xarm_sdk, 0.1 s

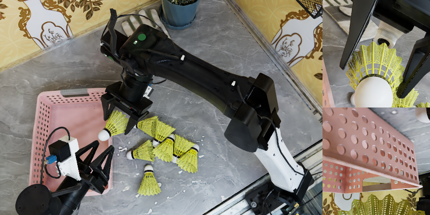R 356 11 149, -31 65 -69, -90 -45 -2, 62. L 312 72 161, 53 -80 -28, -70 -60 39, 46. Camera 159 -3 745, 28 -16 -95, -49 -87 0
right.set_servo_cartesian([356.0, 10.9, 148.6, -178.3, 46.1, -62.3])
right.set_gripper_position(571)
left.set_servo_cartesian([312.4, 71.7, 161.1, 125.7, -61.3, 1.6])
left.set_gripper_position(425)

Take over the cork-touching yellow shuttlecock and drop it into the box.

right.set_gripper_position(520)
left.set_servo_cartesian([331.7, 60.3, 170.0, 124.0, -63.4, 4.7])
left.set_gripper_position(435)
